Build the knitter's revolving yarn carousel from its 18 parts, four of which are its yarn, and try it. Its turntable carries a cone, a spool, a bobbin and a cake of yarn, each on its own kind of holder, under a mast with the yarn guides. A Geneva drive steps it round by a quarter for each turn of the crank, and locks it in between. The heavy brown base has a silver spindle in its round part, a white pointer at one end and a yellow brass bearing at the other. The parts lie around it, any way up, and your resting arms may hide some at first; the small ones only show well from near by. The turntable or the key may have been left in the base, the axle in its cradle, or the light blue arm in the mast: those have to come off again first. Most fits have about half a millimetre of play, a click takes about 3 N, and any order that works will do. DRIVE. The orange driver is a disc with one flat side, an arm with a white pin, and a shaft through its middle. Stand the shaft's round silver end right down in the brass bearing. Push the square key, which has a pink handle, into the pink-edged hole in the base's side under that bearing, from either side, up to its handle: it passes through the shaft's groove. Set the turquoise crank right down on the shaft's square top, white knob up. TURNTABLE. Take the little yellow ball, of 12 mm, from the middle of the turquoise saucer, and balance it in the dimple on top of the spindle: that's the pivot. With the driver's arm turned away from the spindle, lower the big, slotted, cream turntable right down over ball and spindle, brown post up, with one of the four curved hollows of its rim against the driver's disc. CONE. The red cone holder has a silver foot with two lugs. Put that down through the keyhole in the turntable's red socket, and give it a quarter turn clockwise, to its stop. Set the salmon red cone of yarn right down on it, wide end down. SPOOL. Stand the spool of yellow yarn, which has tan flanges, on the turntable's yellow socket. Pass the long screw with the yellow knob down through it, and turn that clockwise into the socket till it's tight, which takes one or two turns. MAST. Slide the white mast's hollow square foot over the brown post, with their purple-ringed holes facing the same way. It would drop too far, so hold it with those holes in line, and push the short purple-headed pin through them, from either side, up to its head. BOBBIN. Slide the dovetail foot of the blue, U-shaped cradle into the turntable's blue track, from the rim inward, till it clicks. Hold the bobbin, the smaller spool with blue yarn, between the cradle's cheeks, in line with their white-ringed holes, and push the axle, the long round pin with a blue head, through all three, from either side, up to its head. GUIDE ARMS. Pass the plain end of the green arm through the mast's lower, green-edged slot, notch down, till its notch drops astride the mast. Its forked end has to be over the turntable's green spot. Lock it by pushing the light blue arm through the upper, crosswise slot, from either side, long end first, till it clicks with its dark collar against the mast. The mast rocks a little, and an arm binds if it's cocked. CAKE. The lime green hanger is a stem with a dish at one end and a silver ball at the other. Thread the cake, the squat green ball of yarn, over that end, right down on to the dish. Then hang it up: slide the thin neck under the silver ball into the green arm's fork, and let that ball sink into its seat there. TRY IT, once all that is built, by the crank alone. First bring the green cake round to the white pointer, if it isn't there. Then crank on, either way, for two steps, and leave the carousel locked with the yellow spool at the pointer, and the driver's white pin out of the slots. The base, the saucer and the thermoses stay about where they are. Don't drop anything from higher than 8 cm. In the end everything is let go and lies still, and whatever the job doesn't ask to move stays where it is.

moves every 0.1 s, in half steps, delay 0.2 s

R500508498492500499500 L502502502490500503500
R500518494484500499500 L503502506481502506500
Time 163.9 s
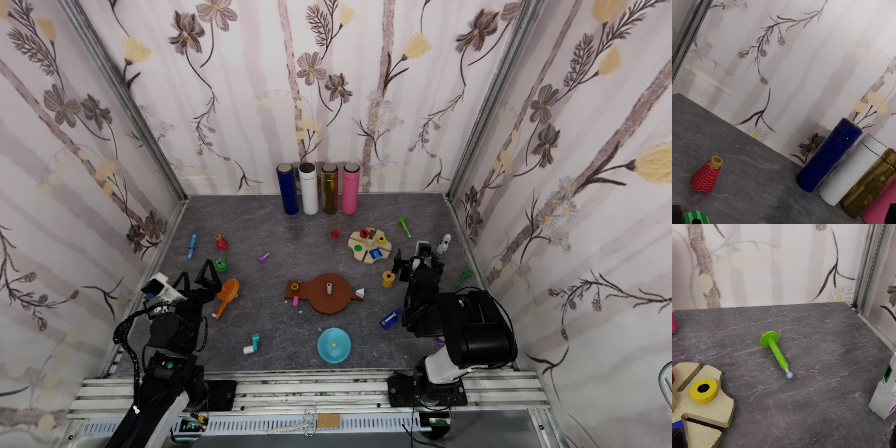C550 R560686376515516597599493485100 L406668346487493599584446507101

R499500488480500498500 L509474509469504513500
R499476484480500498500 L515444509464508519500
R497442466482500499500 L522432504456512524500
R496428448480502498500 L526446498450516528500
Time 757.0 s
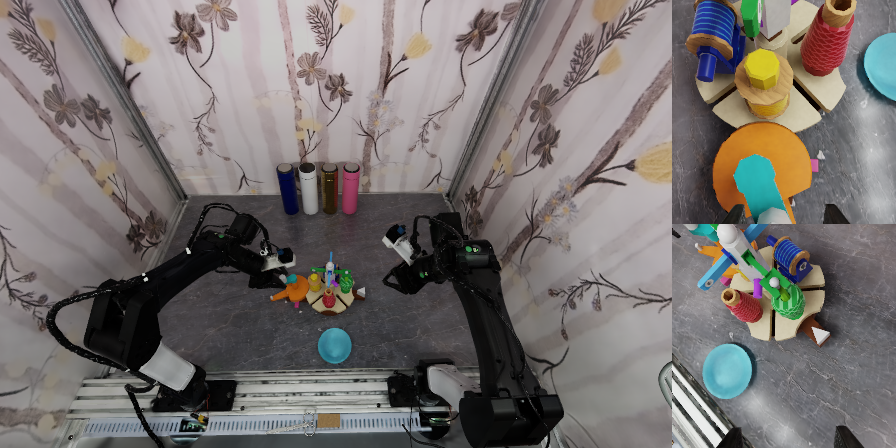C550 R531655337449581528570521568046 L454685350563577503502502400040

L499504510
L499498508
L501496506
L502496504
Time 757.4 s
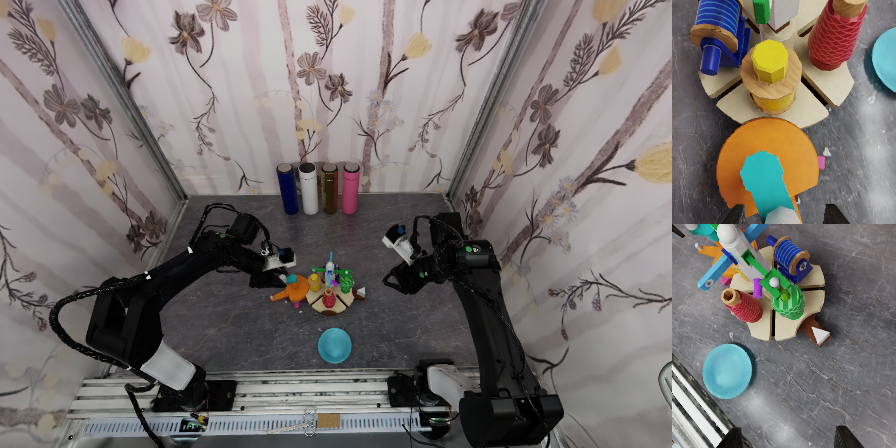C550 R531655337449581528570521568046 L454686351562578504503503400040

L502494502
L502494502
L502494502
L500496502
hold
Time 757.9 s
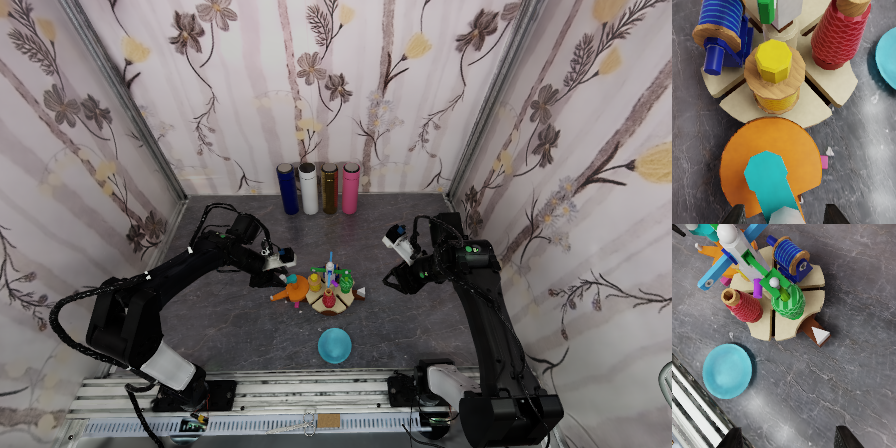C550 R531655337449581528570521568046 L454686352562579505503504400040

hold
hold
L500500498500500500460
L500500498500500500460
L500500498500500500481
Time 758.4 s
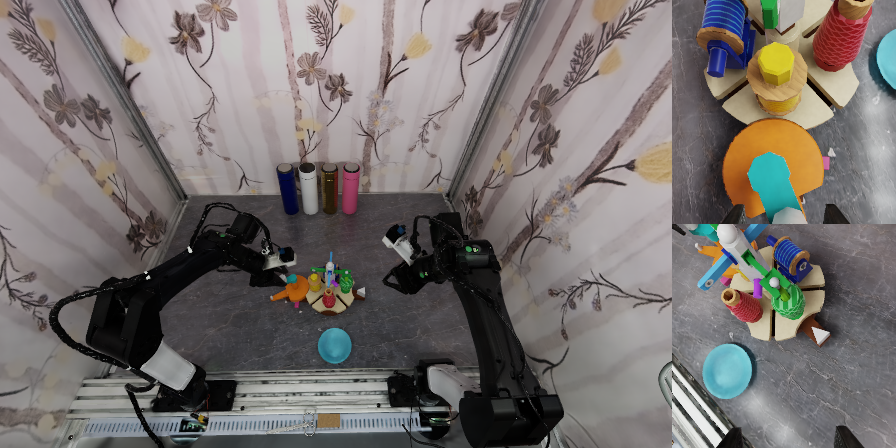C550 R531655337449581528570521568046 L454686352562579505503504400029

L500500498500500500483
L500500498500500500483
L500500498500500500483
L507500493500498500490
L513500487500494500490
L528500480
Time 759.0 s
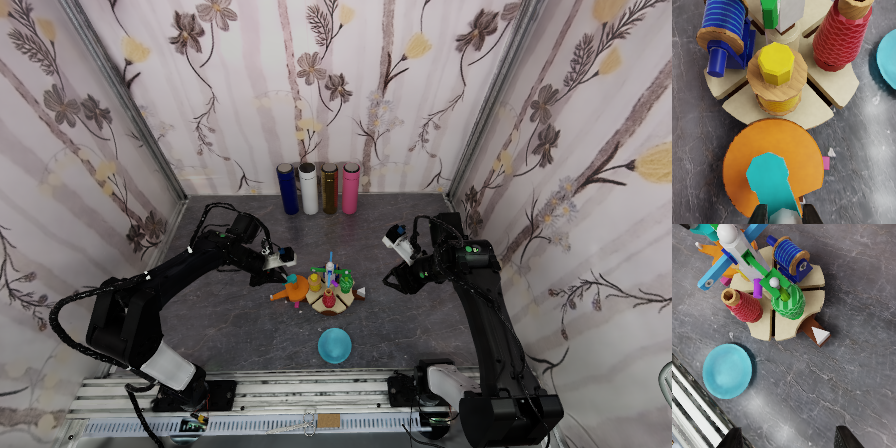C550 R531655337449581528570521568046 L454686352562579505503504400018

L536500477
L547500488
L548502502504498500490
L537502513
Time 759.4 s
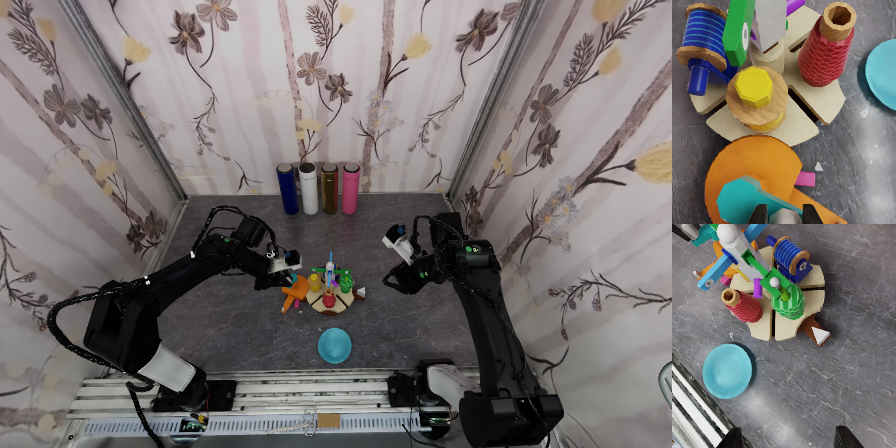C550 R531655337449581528570521568046 L459686348562579504503503400018

L530504523
L524504526500498500490
L518504530
L511504531
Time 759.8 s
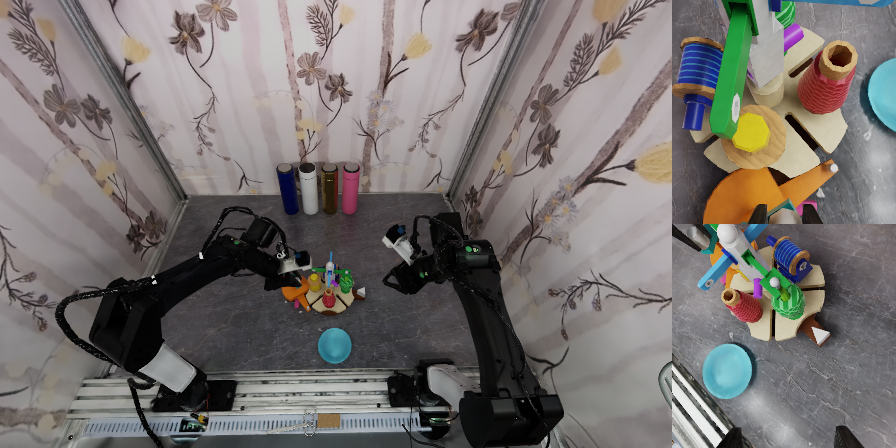C550 R531655337449581528570521568046 L465685349562578505503505400018

L505506531
L499506532
L498506530500502502490
L489506531
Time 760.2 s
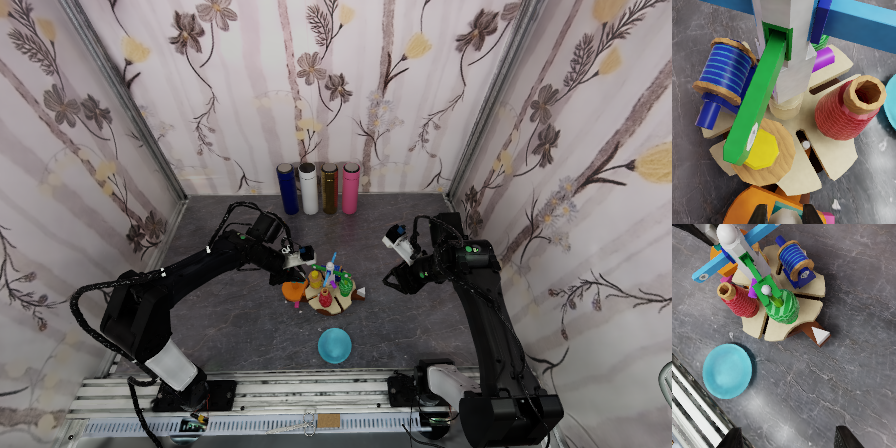C550 R531655337449581528570521568046 L468685353562578506503505400018

L483506531
L473504530
L466504525500504500490
L453504514
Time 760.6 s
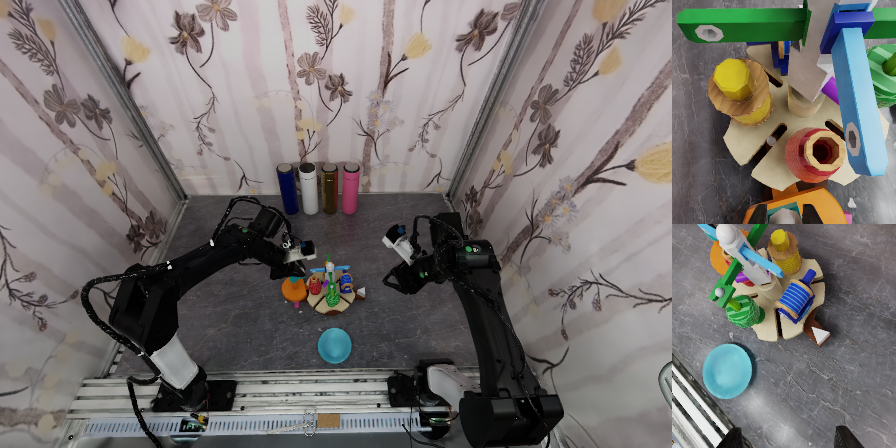C550 R531655337449581528570521568046 L467685358561579506504505400018

L444504503498506498490
L445504483496504498490
L449502466
L466502447500502498490
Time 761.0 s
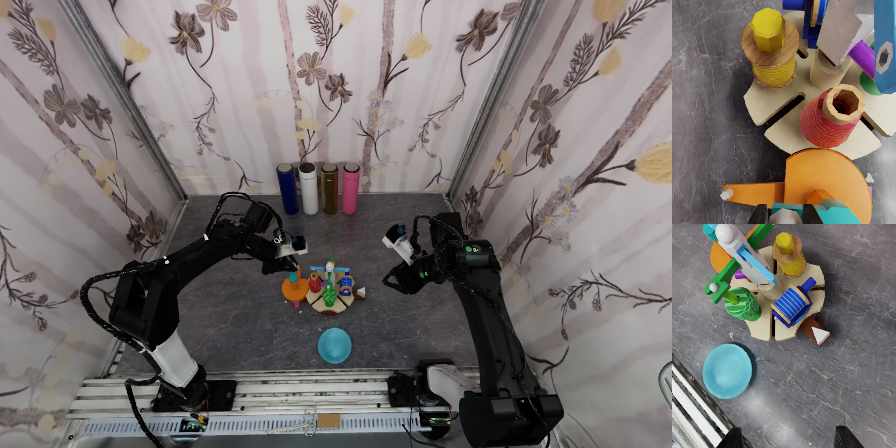C550 R531655337449581528570521568046 L460686361561579507505505400018

L477500434500500500490
L503500434
L525500444498498500490
L545500462
